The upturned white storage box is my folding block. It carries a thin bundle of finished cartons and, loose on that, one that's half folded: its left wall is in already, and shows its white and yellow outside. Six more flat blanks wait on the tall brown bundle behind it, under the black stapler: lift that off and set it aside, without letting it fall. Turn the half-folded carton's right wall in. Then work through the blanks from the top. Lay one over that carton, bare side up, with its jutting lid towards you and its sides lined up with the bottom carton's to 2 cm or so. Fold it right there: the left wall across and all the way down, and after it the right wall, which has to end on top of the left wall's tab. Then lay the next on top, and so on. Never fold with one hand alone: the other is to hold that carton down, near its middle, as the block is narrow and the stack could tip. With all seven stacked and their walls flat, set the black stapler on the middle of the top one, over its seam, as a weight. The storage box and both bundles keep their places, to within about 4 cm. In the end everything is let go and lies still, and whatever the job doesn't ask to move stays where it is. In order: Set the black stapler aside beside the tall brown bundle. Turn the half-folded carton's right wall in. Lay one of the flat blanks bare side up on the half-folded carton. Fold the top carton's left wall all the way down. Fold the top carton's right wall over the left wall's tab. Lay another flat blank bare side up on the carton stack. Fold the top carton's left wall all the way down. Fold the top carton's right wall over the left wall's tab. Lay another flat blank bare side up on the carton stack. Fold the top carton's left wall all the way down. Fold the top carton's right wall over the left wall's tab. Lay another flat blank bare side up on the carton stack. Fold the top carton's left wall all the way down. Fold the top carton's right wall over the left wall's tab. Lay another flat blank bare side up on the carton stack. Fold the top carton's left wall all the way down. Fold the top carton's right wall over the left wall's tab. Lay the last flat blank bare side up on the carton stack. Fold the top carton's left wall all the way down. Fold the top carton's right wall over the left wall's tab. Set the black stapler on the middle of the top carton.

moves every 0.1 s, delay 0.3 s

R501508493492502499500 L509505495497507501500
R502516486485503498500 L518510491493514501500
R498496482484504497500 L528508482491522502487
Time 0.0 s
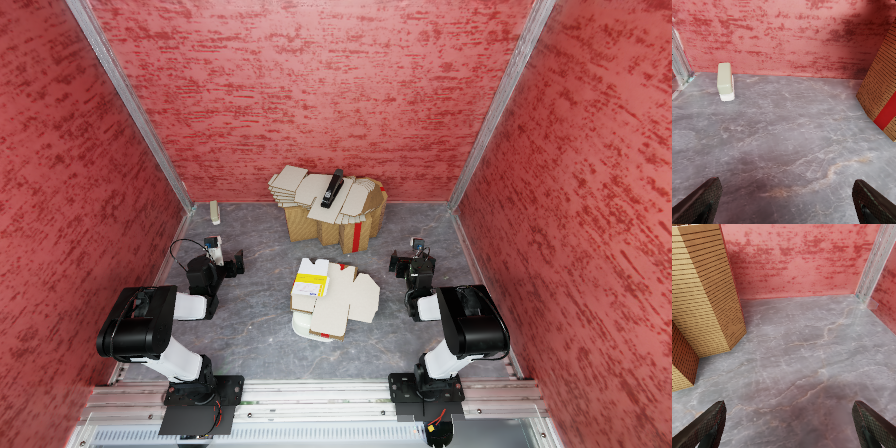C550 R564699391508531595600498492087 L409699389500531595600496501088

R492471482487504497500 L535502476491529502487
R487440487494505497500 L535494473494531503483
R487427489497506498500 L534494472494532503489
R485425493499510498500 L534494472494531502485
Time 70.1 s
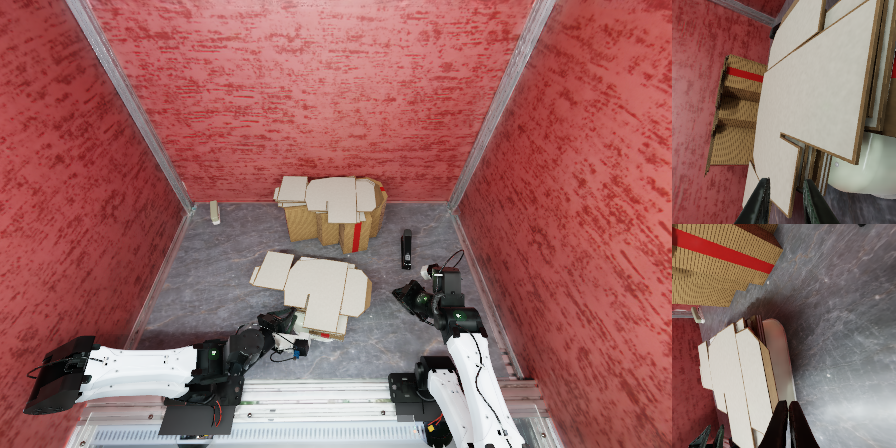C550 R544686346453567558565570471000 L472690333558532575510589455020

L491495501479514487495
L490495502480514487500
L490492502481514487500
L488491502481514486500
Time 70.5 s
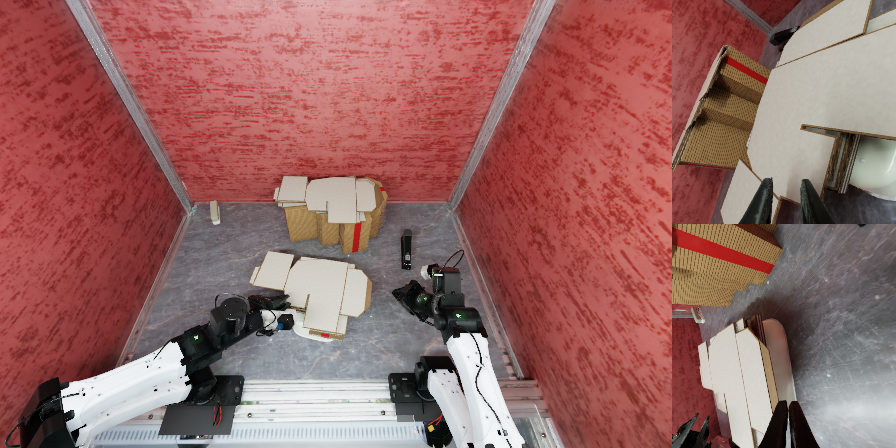C550 R544686346453567558565570471000 L466687340566537565521574436016

L487494502480515486500
L482497502477515485494
L479498503475515484494
L473497506472513481500
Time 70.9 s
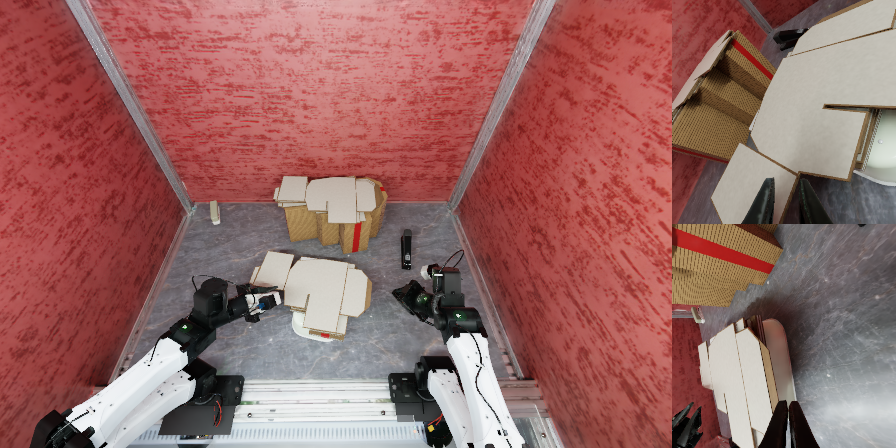C550 R544686346453567558565570471000 L457685347572538558529560425015

L470495508470511478500
R500499505501506500500 L465493516474508479500
R501497510501511500500 L463492523479506480500
R491495514502513500500 L466510530488503485492
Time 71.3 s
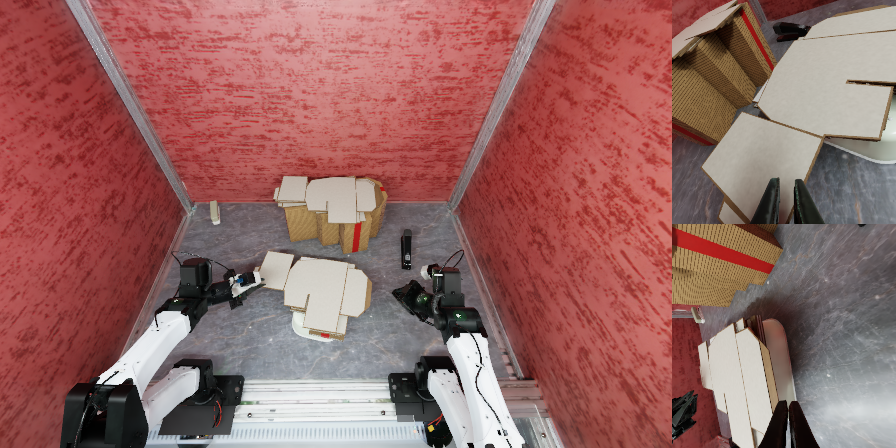C550 R544686346453567558565570471000 L445687355577543547534534412008

R484493517504515501500 L470531534494501489492
R472492517505513502500 L493541521496499491500
R467492519506514504500 L510536514498497492500
R458493519505513505500 L526517502499497492500
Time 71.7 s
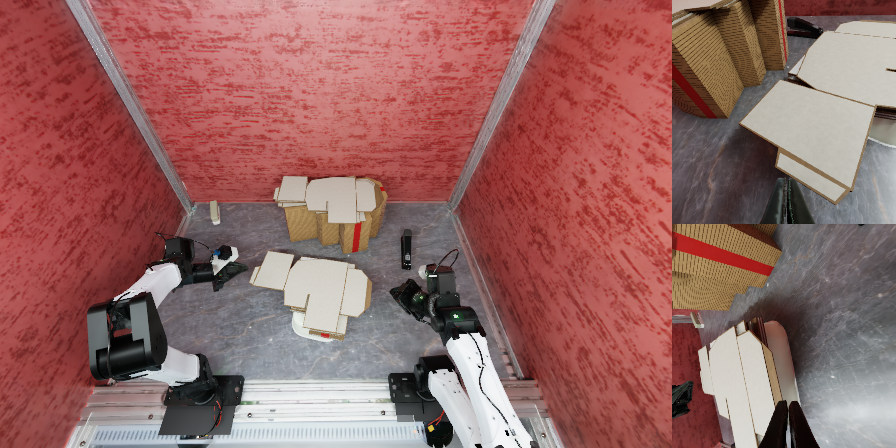C550 R541685347456567559565570469000 L430691367582542539538511408000

R450492519505513506500 L534505495496498492500
R436490516505509506500 L532497494496499494500
R424485516506507507500 L527492494498500495500
R434493513507504507500 L521495492498501496500
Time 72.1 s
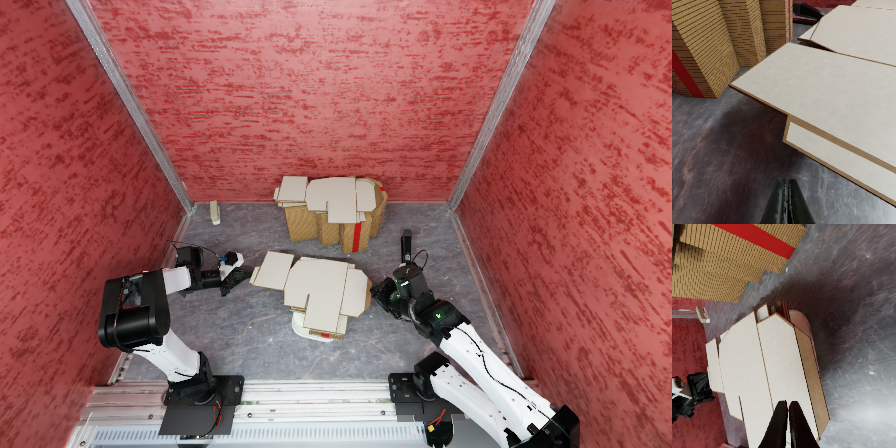C550 R526685348455567559565570470000 L433704369583541538540504408000

R450506510506502506500 L517501488496502497500
R481518505503503502500 L510501490496502497500
R500529500499503498500 L505500493497501498500
R518542488494502491500 L502499496497501498500
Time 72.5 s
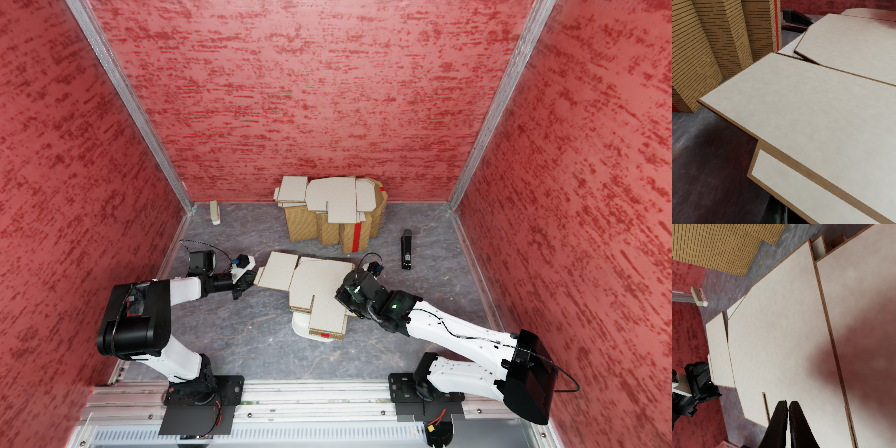C550 R503688348453568556567569472000 L442704367584539537539503408000

R529549478491502485500 L502499495497501498500
R524537482492502488500 L502499495497501497500
R524537482492502487500 L502499495497501497500
R523536483491501487500 L502500495497501498500
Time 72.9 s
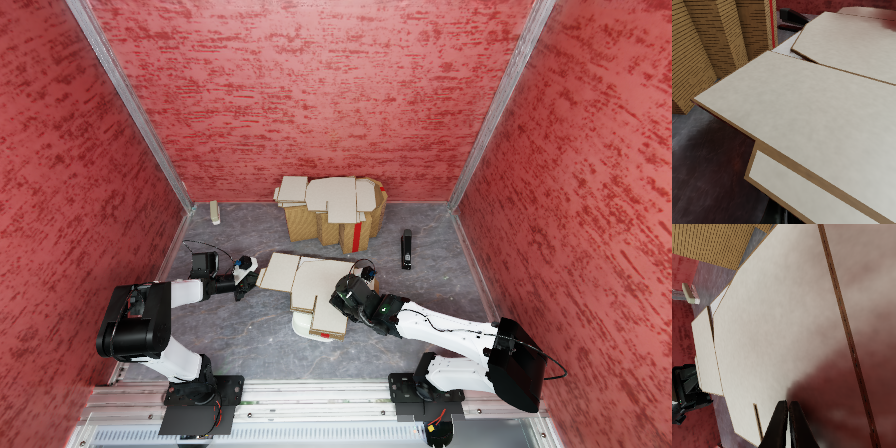C550 R501695348454569556567568472000 L444704366585539536538503408000

R523536483491501487500 L502500495498501498500
R523535483491501487500 L502499495498501498500
R523536483491501487500 L502499496
R522535484491501487500 L502499498
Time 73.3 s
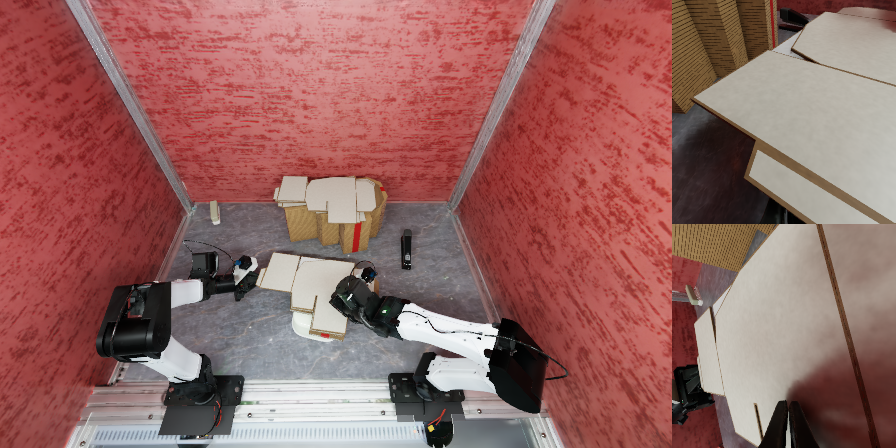C550 R501695348454568557567569472000 L444704366585539536539501408000

R522535484491500487500 L501499499
R522535484491500487500
R522535484491500487500
R522535484491500486500
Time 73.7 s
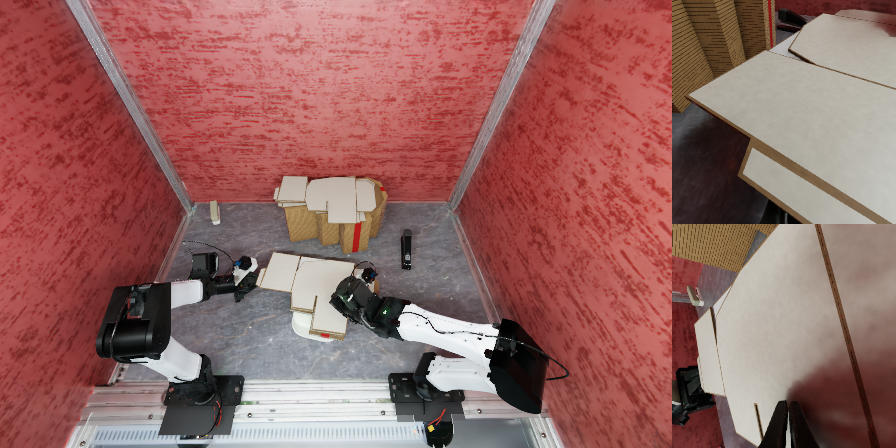C550 R501695348453567557566570472000 L444704365585539535538500408000

R522535484491500486500
R522535484491500486500 L501498492495500500500
R522535484491500486500 L502497483489500500500
R522535484491500486500 L501481481487499501500
R522535484491500486500 L500467484487498503500
